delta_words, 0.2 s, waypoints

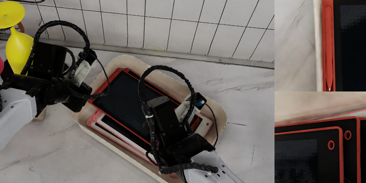R 78 712 328, 1 75 66, 72 46 -52, 43. L -134 690 403, 34 82 46, 81 -1 -59, 3. Camera 766, 1 86 51, 100 -1 0

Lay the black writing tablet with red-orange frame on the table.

R left 12 down 6 near 17 tipnear 17 ccw 11 tipleft 6 open 1 L right 0 tipaway 0 close 3
